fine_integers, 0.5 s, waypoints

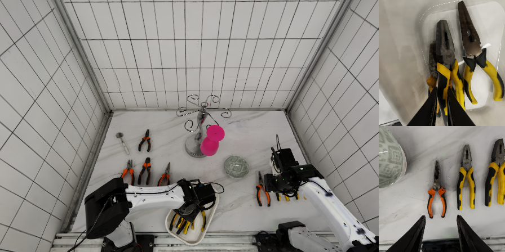R 195 -288 101, 26 -3 -97, -9 -100 0, 52. L 116 81 38, 12 6 -99, -58 -81 -12, 15. Camera -132 57 884, 65 0 -76, -1 -100 -1
19540,-28817,10083,30952,-1452,4097,5249,11566,8082,3822,-28923,9355,-1443,1533

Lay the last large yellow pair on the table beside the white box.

19523,-28819,10079,30952,-1451,4091,5278,11338,8740,6105,-30845,9977,-5920,0
